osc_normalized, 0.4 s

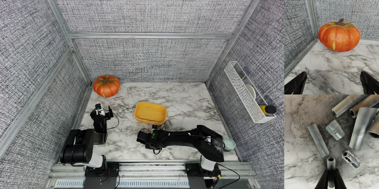R 148 -12 17, 23 -3 -97, -11 -99 1, 11. L 366 350 124, 96 23 -18, 23 -97 0, 92. Camera -109 66 872, 63 0 -78, 0 -100 0

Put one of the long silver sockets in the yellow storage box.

[0.278, -0.010, 0.361, 0.001, -0.105, 0.117, 1.00, 0.000, 0.000, 0.000, 0.000, 0.000, 0.000, -1.00]
